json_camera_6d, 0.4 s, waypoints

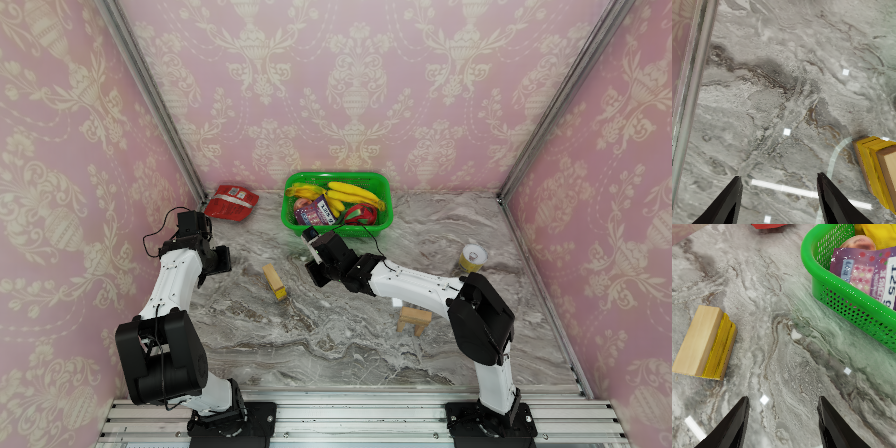R -56 109 892, -46 -1 89, 77 -51 40, 52. L -334 114 883, -11 24 96, 97 -18 16, 54. Camera 897, 0 -62 -78
{"right": {"position": [-0.056, 0.109, 0.892], "rotation": [-0.446, -0.861, -0.244, 0.765, -0.508, 0.396], "gripper": 0.052}, "left": {"position": [-0.334, 0.114, 0.883], "rotation": [-0.212, -0.953, 0.216, 0.971, -0.181, 0.156], "gripper": 0.054}}

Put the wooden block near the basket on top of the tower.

{"right": {"position": [-0.001, 0.084, 0.874], "rotation": [-0.482, -0.811, -0.331, 0.666, -0.585, 0.463], "gripper": 0.053}, "left": {"position": [-0.334, 0.114, 0.882], "rotation": [-0.217, -0.953, 0.210, 0.969, -0.185, 0.162], "gripper": 0.054}}
